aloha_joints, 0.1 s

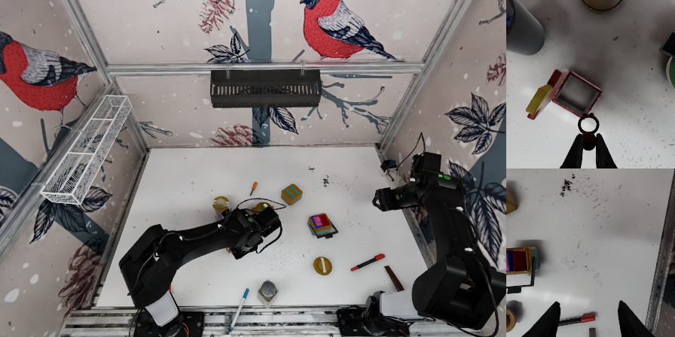R joints -18 81 76 -62 -11 -26, 312 -375 189, 41 7 -91, 17 -99 0, 53. L joints -53 96 65 -54 -17 -87, 222 89 70, 28 14 -95, 56 -83 4, 13. Camera -119 49 883, 64 0 -77, -1 -100 -1
[-0.923, 1.672, 1.134, -0.950, -0.302, -1.525, 0.14, -0.323, 1.412, 1.320, -1.081, -0.188, -0.456, 0.58]

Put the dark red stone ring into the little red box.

[-0.857, 1.756, 1.198, -1.009, -0.299, -1.658, 0.09, -0.323, 1.412, 1.320, -1.081, -0.188, -0.456, 0.57]
